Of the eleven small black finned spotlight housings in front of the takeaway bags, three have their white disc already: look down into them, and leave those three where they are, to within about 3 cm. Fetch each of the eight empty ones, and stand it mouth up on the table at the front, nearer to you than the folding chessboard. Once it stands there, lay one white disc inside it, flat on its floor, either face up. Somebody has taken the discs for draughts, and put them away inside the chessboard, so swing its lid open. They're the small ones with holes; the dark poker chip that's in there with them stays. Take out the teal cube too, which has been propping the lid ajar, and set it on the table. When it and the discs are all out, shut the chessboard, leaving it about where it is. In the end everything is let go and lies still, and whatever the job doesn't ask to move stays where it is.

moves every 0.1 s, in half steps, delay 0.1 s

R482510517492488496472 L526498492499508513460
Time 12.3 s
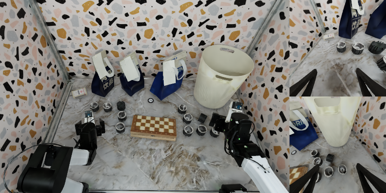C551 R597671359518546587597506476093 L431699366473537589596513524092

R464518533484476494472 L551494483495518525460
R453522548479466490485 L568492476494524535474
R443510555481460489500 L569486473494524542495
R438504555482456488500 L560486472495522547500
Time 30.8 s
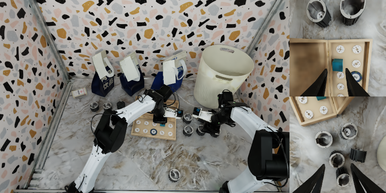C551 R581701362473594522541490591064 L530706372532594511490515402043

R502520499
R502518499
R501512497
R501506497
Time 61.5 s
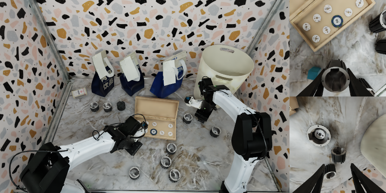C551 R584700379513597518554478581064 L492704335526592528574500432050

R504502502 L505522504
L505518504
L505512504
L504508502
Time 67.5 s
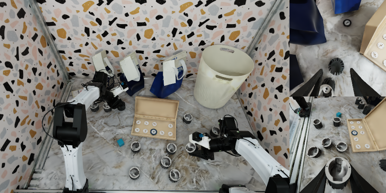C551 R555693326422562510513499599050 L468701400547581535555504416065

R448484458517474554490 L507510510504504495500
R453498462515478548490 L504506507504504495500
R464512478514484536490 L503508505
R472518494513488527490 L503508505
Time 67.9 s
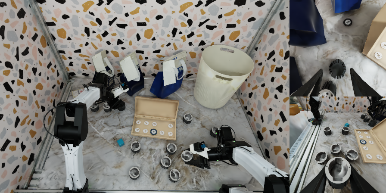C551 R550697317411546504504498600050 L468702401548580535554505416065

R481518508511492519490 L502508503
R483502511511494517490 L500510500
R485500510510494515490 L499508498
R486498507507494514490 L499506498
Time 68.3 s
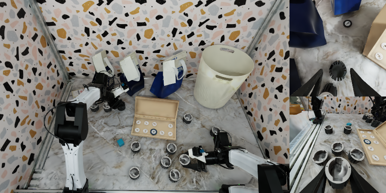C551 R548703317409542504502495600050 L469703402550579536553505415065

R486502504504494514490
R487500502503494512490
R487498502504494514490
R487498502503494512490
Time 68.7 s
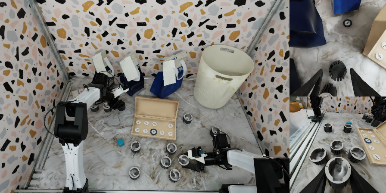C551 R548706317409542504502494600050 L469703402550579535553505415065

R487498502502494513490
R487496502502494513490
R487492502502494513490
R487486499502494513490
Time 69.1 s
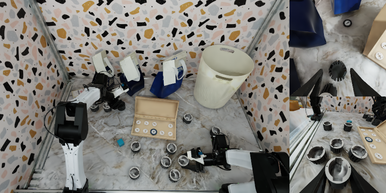C551 R548709317409541505502494600050 L468703402550579535553505415065

R487482499502494513490
R486482497501494512490
R488482496499494513490
R488482496499494513490
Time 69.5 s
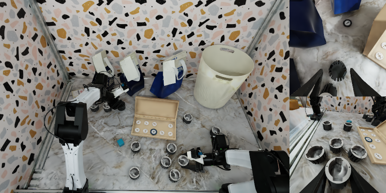C551 R548709318409541505502492600050 L469703402550579535553505415065

R489484498498496511490
R493486500500498507490
R495490503
R498494504
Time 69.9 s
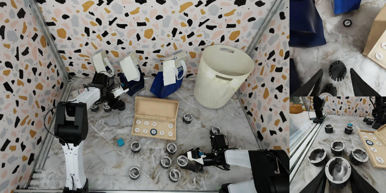C551 R547707317407536503500493600050 L468703402550579535553505415065

R501496504
R501498504
hold
hold
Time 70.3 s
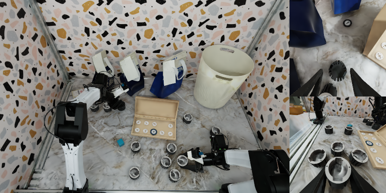C551 R547707317407536502500493600050 L468703402550579535553505415065

hold
hold
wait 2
R501510502497500499490 L502520499494500499500
R501520502494500499490 L502542499492500498500
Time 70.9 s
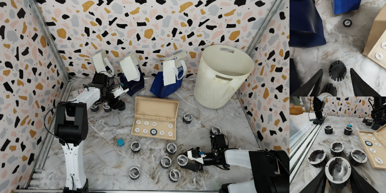C551 R546707317407536503500493600050 L468704402550579535553504415065

R501530502492500498490 L502554499490498499500
R500534500490500499490 L502554499490498499500
R501524502 L501528502
R501514502 L502506506
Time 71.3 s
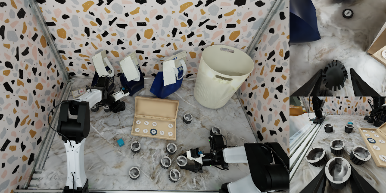C551 R546710317407536501500498600050 L468713401550582530553499415065

R501506502 L502494506
R502504499 L503490508
R501506497 L502490506
R501504497 L502490506
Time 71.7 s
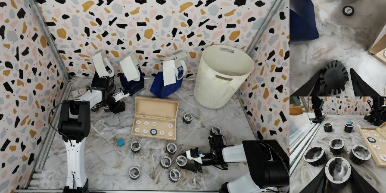C551 R546711318407536501500497600050 L468714401550582529553499415065

R501504497 L502492506
R501504497 L502492506
R501504497499500498516 L502492503502500499471
R501502497499500498516 L502492503502500499471
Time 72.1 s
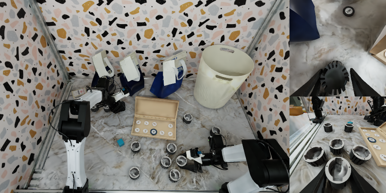C551 R546711318407536501500497600051 L468714401550582530553499415058

R502502499499500498513 L502492503502500499484
R501502497 L502492503502500499487
R501502497 L502494503502500499487
R501502497 L502494503502500499487
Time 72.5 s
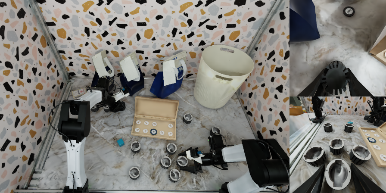C551 R546711318407536501500497600064 L468714401550582530553499415050

R502458499 L502448503
R501412497 L501404502
R495382503499504496500 L507368496
R490384499491508494500 L512348485
R481430493474522486505 L517374465489496491490
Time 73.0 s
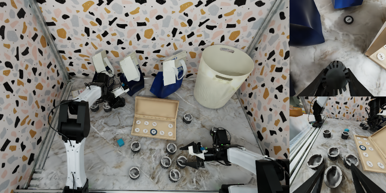C551 R546697320406535505500488599064 L469704403550581531554499416050

R474466498462534479505 L518414452474488483490
R469486511462546475500 L531460434461484478490
R470494527466554474500 L538484424453482473490
R469496537471562474500 L543482423455482472490
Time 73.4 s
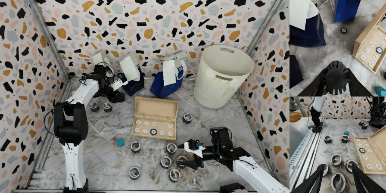C551 R540688317410543508508499600069 L470692399553580527559488420050

R469492544476564475500 L546478421456482469490
R470480549481566482500 L546472421458480470490
R470466556488566489500 L546470424458480470490
R474458555491562508500 L545468427460480469490
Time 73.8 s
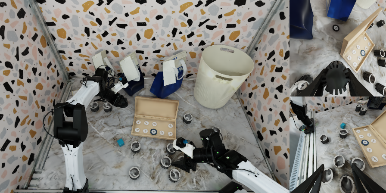C551 R534690317421559517529511595069 L475692390561578516564464432050

R478458550492558527500 L546468428459480467490
R481458547493554540500 L545472427459480467490
R476460535495548547500 L544470430459478467490
R471454532494546549500 L546470431462480468490
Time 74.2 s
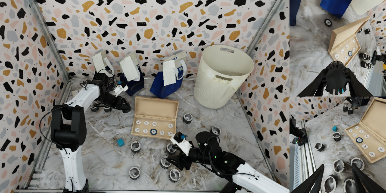C551 R531689320424557530549521584069 L479691380569572508565443450050

R468446531497544553500 L546466436462480468490
R469438533497546557500 L546466438461482471490
R471436532498546559500 L544468440459484474490
R473432532498546559500 L544470440456486477490
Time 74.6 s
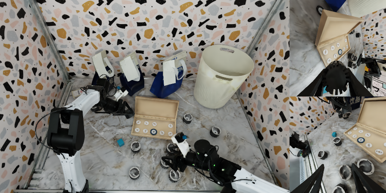C551 R527689320421547539557537573069 L485689371577563502561427471050

R473430532497548560500 L542472436453488481490
R475430531497548560500 L541474435450490483490
R477430530496550563500 L538474431447490482490
R481428529496550563500 L536474428446490483490
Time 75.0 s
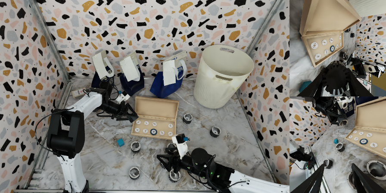C551 R522687320420535549560551561069 L490688365582557495557418492050

R484424530496552565500 L534476425446490483490
R479430545499542556500 L535474426446490483490
R473440561503534544500 L535472426445490482490
R483442554506524534500 L536472428445490482490
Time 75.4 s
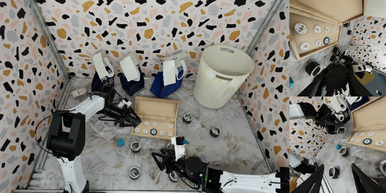C551 R517686321425526560561563548069 L494687356586550487551416516050

R489428541511518534500 L536472431445490482490
R496422527512514533500 L535472433446490483490
R498434523511512527500 L536470435446490483490
R499444520508510523500 L534470439447492482490
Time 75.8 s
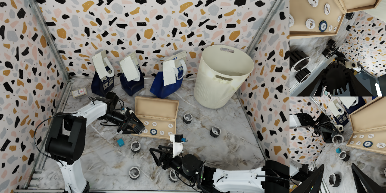C551 R515685324426522564559567545069 L499686347589540480545421542050

R501448519509510521500 L530470444453492483490
R501454516507510517500 L525474455461494485490
R501468512506506513500 L524474465475496488490
R502480506503504508500 L524474472486498490490
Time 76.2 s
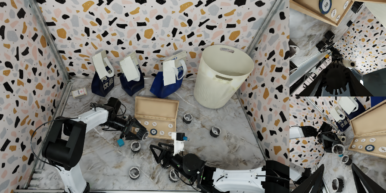C551 R515680326427516567556569545069 L503685340592531477539430560050

R501490502 L522476476493500493490
L521478477496502493490
L519482478496502493490
L517486474497502495490
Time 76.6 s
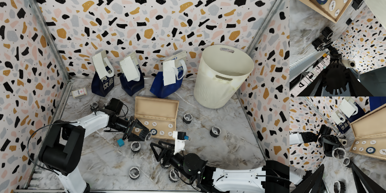C551 R515678327428513568555570545069 L506683338593529477537431563050

L516486473497502495490
L511486481
L507486486
R499502498 L504490488
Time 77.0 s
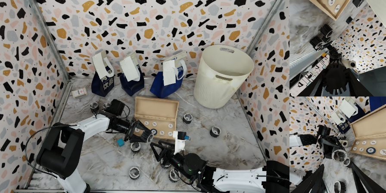C551 R515678327428513568555571545069 L508682337593528477536432564050

R498504497 L502492484
R498504497 L502492484
R499506498 L502492484
R500506500 L502492484
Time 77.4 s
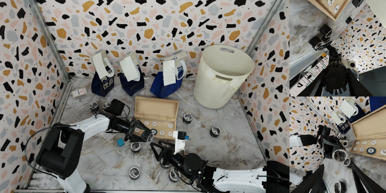C551 R515677327428512568555571545069 L508682337593527477535432564050

R500506500 L502494489
R499504498 L500498493
hold
hold
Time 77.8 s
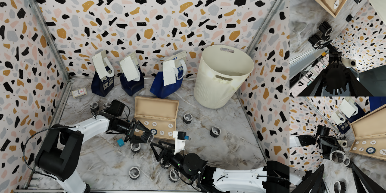C551 R515678327428513568555571545069 L508681335594526476535431564050

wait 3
R494500509
R488500518
R481500522
R479500523
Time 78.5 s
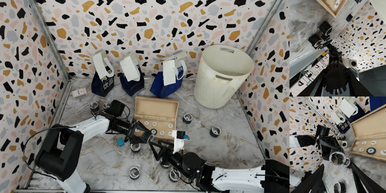C551 R514678328428514569556570544069 L508681335594526476535431564050

R477500523
R477498520
R481496518
R486492512505500504500
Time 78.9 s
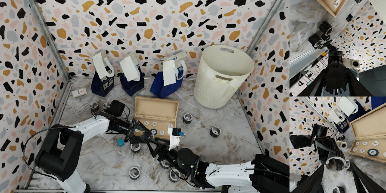C551 R511680332429516568557570543069 L508681335594526476535431564050

R488490511506500506500
R489494512505500504500
R487496513
R487494516
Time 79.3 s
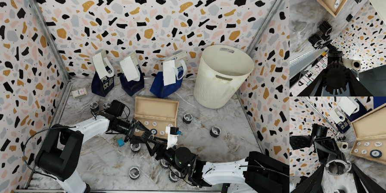C551 R509680333429515568556570543069 L508681335594526476535431564050

R490494514
R494494509
R499496506
R498494504
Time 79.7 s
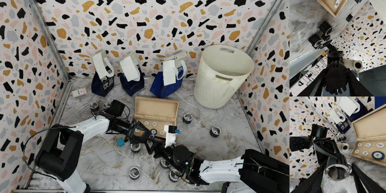C551 R507680335429515568556570543069 L508681335594526476535431564050

R498496504
R498496504
R501498504
R501496502503500501469
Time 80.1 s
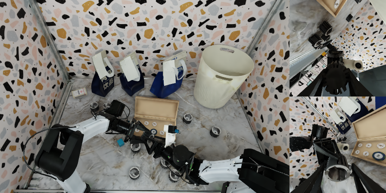C551 R507680335428514568556570544069 L508681335594526476535431564050

R501498502501500502469
R500500500500500500483
R500500500500500500489
R500502500500500500489
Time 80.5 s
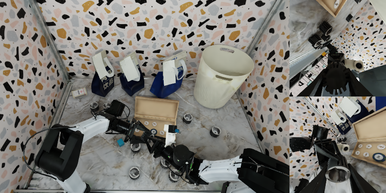C551 R507679335428513569556570545050 L508681335594526476535431563050

R502502499500500500489
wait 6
L500500500500500500516
L501500502500500500516
L501500502500500500513
hold
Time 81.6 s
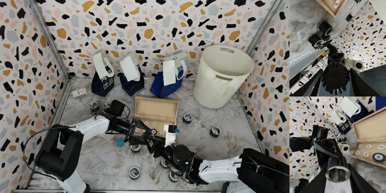C551 R507679335428513569556570545050 L508681335594526476535431563064

L483496507
L464492512
L449488517
L441490520498498501500
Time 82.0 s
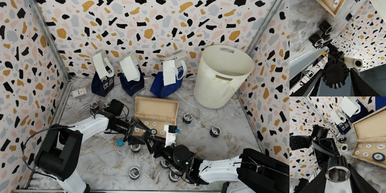C551 R507680335428513569556570545050 L506679336594526476535430562064

L439496509492500503500
L441496501492502503500
R497506495497494485490 L442504510506506508500
R493510490497488471490 L441512520519510514500
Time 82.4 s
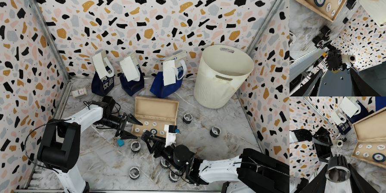C551 R507679335428513569556570545050 L497677341594526479534428560064

R491512487497484459490 L440522528531514521500
R488504489498480453490 L436530530535516527500
R491510489497480449490 L433536530536516529500
R494522487496480443490 L432540531537516531500
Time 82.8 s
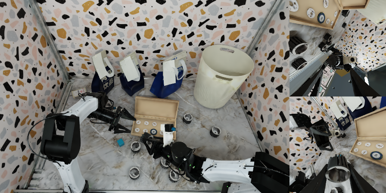C551 R506680333426525563562561549050 L489677348592535482540420545064

R498530482494478441490 L431542534537516531500
R498528479494478441490 L432542538537518531500
R501524476496478443490 L433542540537518531500
R501520476497476442490 L431540541538516532500
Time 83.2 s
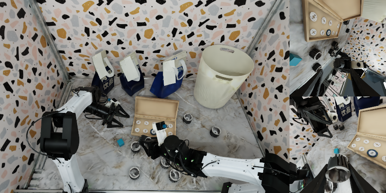C551 R504683332429545554571546554050 L480680355586549487550417524064

R502520477497476442490 L430540539538516532500
R502524474496476440490 L428540543540516531500
R504532471492474441490 L428540550542516530500
R506534469488472443490 L427542553542516530500
